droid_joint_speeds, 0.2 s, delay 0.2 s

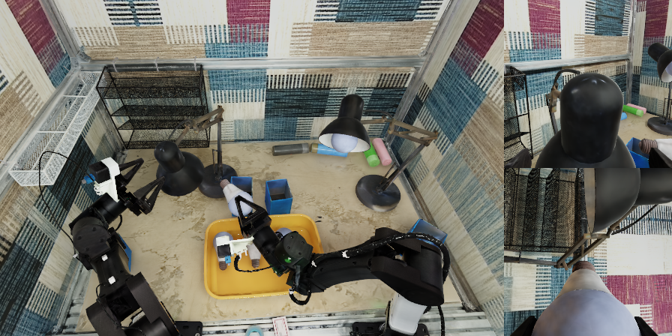R joints 70 102 45 73 30 -107, 251 103 254, 77 59 22, -25 -3 97, 64. L joints 41 64 33 87 76 -54, 270 316 365, 74 -65 18, -66 -75 -1, 80. Camera -163 71 886, 65 0 -76, 1 -100 0

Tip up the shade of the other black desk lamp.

[0.00, 0.00, 0.00, 0.00, 0.00, 0.00, 0.36, 0.00, 0.01, -0.01, 0.06, 0.00, -0.03, 0.14]
